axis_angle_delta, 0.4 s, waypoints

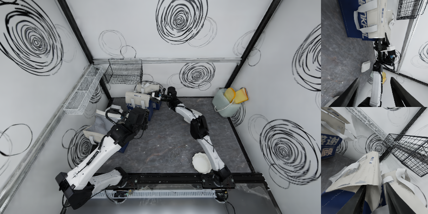R 545 143 240, 18 98 0, 80 -15 59, 41. L 296 142 330, 83 -23 -51, 49 -14 86, 63. Camera -121 60 900, 64 0 -77, -1 -100 0

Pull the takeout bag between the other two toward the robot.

right position: 0.0 0.5 -0.3; rotation: -0.25 0.96 0.08 0.8; gripper: 3.4
left position: 0.0 0.0 0.0; rotation: -0.50 0.39 -0.77 0.1; gripper: 6.2
